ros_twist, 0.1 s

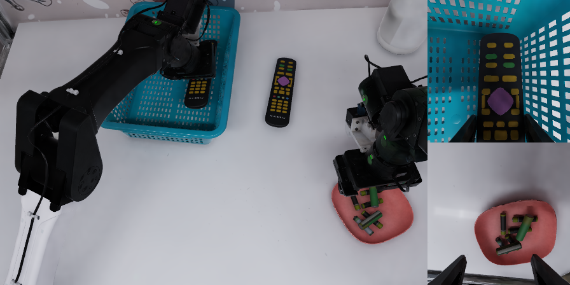R 265 -254 92, -1 0 -100, 18 -98 0, 72. L 547 54 69, 44 -22 -87, -9 -98 20, 49. Camera 10 -15 724, 47 4 -88, 3 -100 -3

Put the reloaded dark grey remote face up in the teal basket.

right_twist: {linear: {x: -0.009, y: -0.003, z: 0.002}, angular: {x: -0.02, y: 0.02, z: 0.02}}
right_gripper: {position: 0.072}
left_twist: {linear: {x: 0.000, y: 0.000, z: 0.000}, angular: {x: 0.00, y: 0.00, z: 0.00}}
left_gripper: {position: 0.007}
